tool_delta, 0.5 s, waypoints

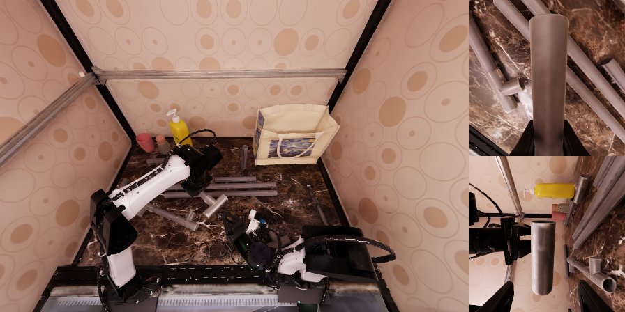R -31 641 232, -61 1 79, 2 100 0, 66. L -146 634 347, -14 98 15, 67 -2 74, 26. Camera 795, 0 77 64, 100 -1 0

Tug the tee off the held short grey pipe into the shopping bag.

R494497555498500502501 L500500500500500500474
